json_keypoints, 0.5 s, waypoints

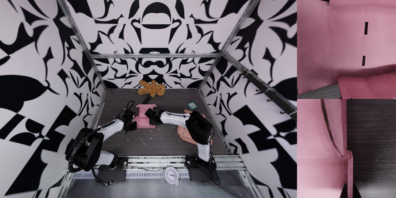R 304 2 27, 34 2 -94, 1 -100 -2, 5. L 247 180 30, 18 -25 -95, 2 -97 25, 0. Camera -48 65 802, 62 -1 -78, -1 -100 0
{"right": {"points": [264.3, -0.6, 140.0, 304.3, 15.0, 27.3, 304.6, -10.4, 26.7]}, "left": {"points": [224.9, 209.6, 144.2, 246.7, 170.5, 32.4, 246.4, 189.8, 27.4]}}

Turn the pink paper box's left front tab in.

{"right": {"points": [264.3, -0.6, 140.0, 304.3, 13.3, 27.3, 304.6, -8.7, 26.8]}, "left": {"points": [258.5, 190.1, 144.2, 280.1, 151.9, 32.1, 279.9, 171.3, 27.3]}}
